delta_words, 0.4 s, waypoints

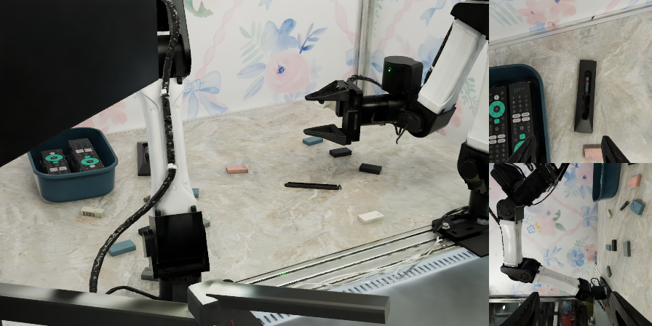R 134 466 1298, -97 1 -23, 0 100 0, 64. L -230 458 1402, -14 81 57, 97 0 24, 56. Camera 639, 1 40 92, 100 -1 0

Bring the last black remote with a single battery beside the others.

R right 0 open 1 L right 30 down 127 away 7 tipnear 6 cw 4 tipright 1 open 1
